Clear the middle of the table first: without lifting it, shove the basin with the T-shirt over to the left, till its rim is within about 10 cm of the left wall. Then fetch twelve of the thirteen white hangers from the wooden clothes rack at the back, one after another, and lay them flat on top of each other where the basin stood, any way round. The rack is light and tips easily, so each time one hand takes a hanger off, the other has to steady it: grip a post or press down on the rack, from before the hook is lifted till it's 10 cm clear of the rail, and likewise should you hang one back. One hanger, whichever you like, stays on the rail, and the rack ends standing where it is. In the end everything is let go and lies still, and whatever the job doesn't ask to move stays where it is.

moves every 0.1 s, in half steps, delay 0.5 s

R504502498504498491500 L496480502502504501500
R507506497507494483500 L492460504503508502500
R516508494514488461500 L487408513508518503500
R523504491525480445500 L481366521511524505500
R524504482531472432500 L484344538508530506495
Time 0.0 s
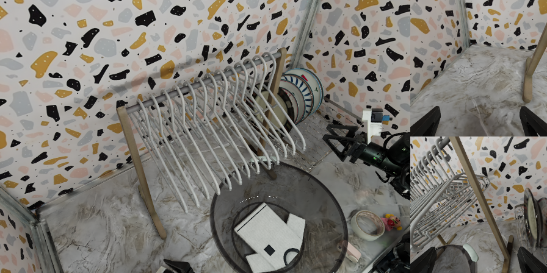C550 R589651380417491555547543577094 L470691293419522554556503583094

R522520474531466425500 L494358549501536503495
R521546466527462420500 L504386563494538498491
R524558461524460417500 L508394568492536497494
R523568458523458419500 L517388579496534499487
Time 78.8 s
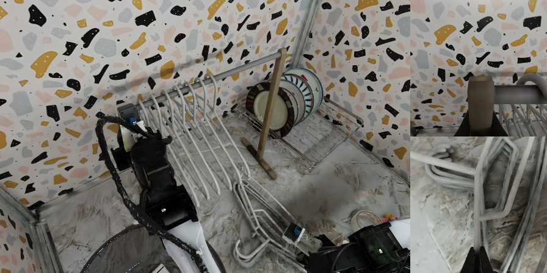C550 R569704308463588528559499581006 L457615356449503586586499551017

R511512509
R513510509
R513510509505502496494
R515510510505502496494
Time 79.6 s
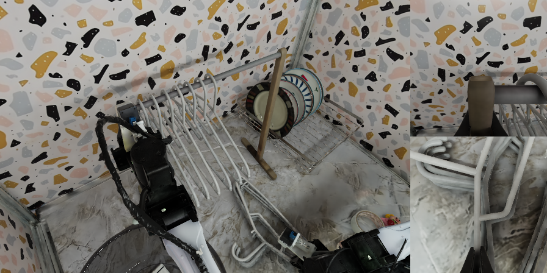C550 R566709307459587528559501581006 L457615356449503586586499551017

hold
hold
hold
R501498498500500500515
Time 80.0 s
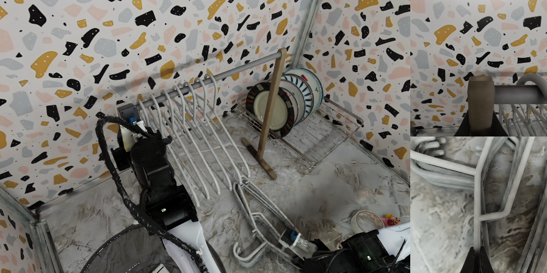C550 R568710308461587530559498581006 L457615356449503586586499551017

R501498498500500500515
R501498498500500500512
hold
hold
hold
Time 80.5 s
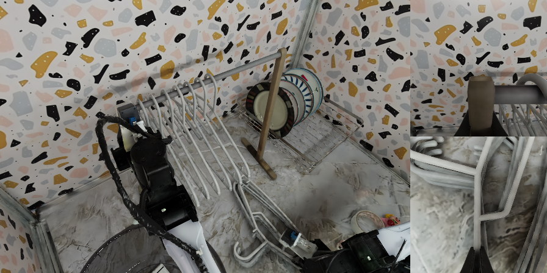C550 R568710309461587531559498581007 L457615356449503586586499551017

R501482498
R500466500
R487424516490500515500
R470384531480500530500
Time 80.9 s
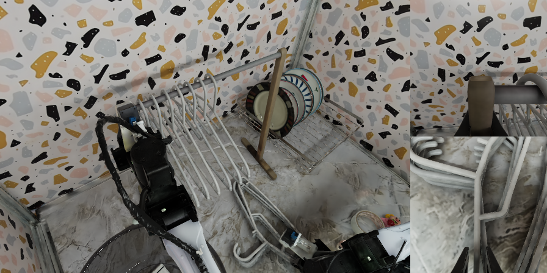C550 R568710309461587531559498581019 L457615356449503586586499551017

R455364554467500550500
R443364568459500562500
R436376568456494567500
R431384560453490570500
R426384554452486572500
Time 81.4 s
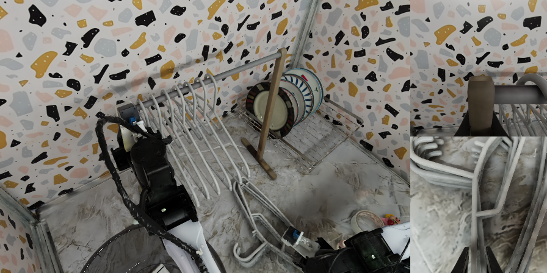C550 R569704310458586530560502580019 L457615356449503586586499551017

R421372553452484579500
R418362554453482584509
R418352554454484587509
R417350556455484590512
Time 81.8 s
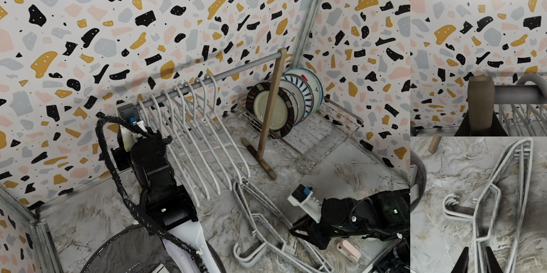C550 R562684326435574519561535571019 L457615356449503586586499551017

R417348560455484590507
R418336565456486591511
R423320569458488595508
R420324555468490587509
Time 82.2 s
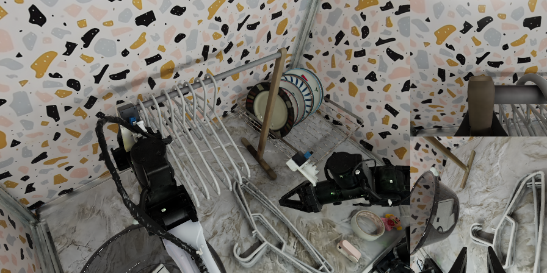C550 R552669339414550507544568558028 L457615356449503586586499551017

R422340542476490575505
R439376519488490554500
R458410506497492537500
R482438495503492524500
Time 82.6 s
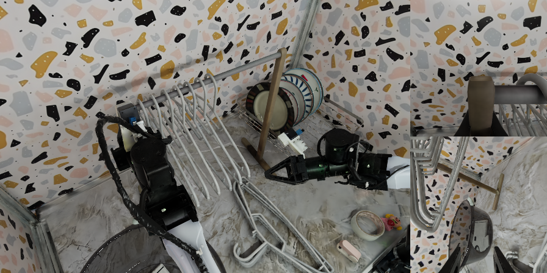C550 R539656351402519501518592536041 L457615356449503586586499551017

R489458491505492518500
R494470494506494513500
R493476496505494511500
R493478496506494509500
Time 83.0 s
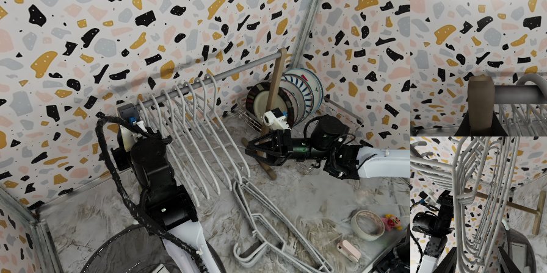C550 R528641358400493500493597524046 L457615356449503586586499551017

R493478496508494510500
R496480495506496509500
R499486494506496506500
R501490496
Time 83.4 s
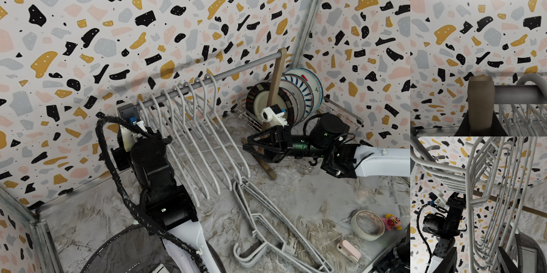C550 R527638357401490500490597524046 L457615356449503586586499551017

R499496497
hold
R500504500
R499504502
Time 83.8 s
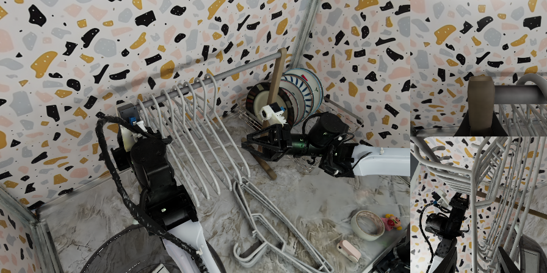C550 R526636357401486498486596526046 L457615356449503586586499551017

R501504503
R501504503
hold
hold
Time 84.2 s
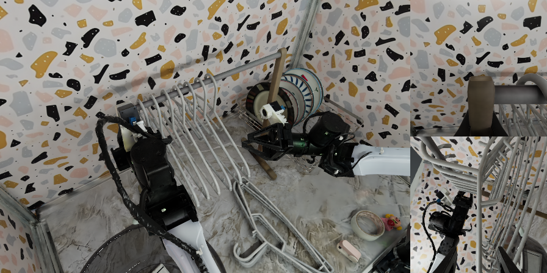C550 R526635357401485497485595526046 L457615356449503586586499551017

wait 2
R490502501
R480498501498498499500
R466496501
R455494496
R455496492
R458498494
R471502500497500498485
R481504504497502498485
R491506503497504498472
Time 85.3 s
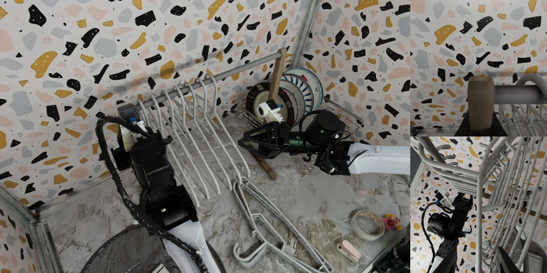C550 R522634357401484496484595527046 L457615356449503586586499551017

R494504501497504498480
R496502502498504499489
R496500502
hold
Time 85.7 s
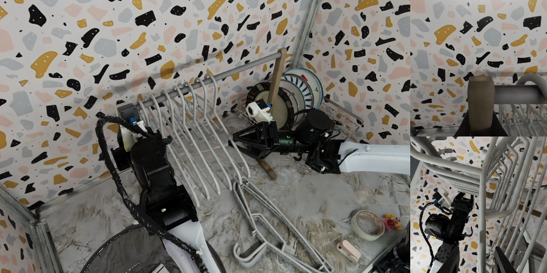C550 R517633356401484493483595527032 L457615356449503586586499551017

hold
R497500501498502499488
R499500502500500500488
R500500500500500500494
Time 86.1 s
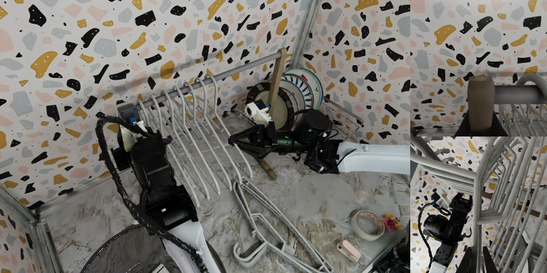C550 R517634356401485494484595526012 L457615356449503586586499551017

R500500500500500500494
R500500500500500500494
hold
hold
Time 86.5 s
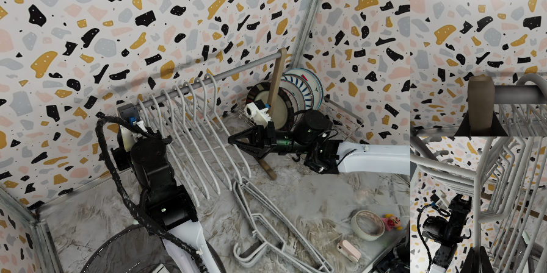C550 R516634356401485495485595526006 L457615356449503586586499551017

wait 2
R500484500
R500470500
R503446499
R505426496
R511424491
R517426485
R526444476
R534450467
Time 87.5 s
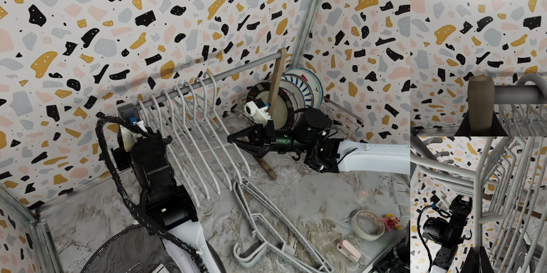C550 R516631357401486495485596526006 L457615356449503586586499551017

R543454461
R548464457504500505494
R555478450
R558486445
